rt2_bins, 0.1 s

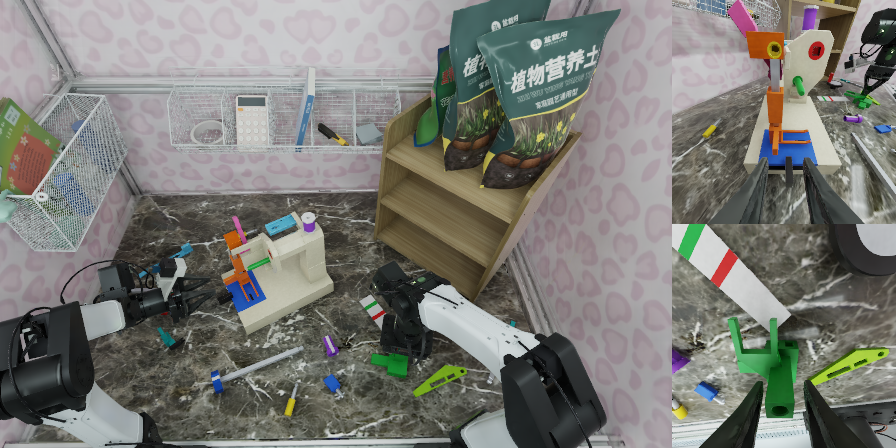R 200 -194 64, 0 1 -100, -22 -98 -1, 42. L 337 243 113, 45 -87 -21, -88 -48 5, 34. Camera -122 -55 879, 64 0 -77, -1 -100 -1

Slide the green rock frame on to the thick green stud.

0 128 128 128 128 128 128 142 128 128 128 128 128 128 160
